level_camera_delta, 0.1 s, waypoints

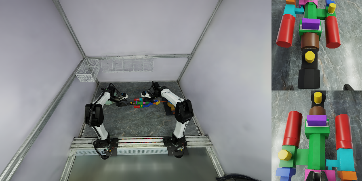R 79 743 457, -74 67 -5, -5 2 100, 8. L -110 749 435, 80 59 -2, 4 -9 -100, 55. Camera 889, -1 78 62, 100 1 0

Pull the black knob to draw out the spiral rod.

R500500500500500500492 L491506506508499506501
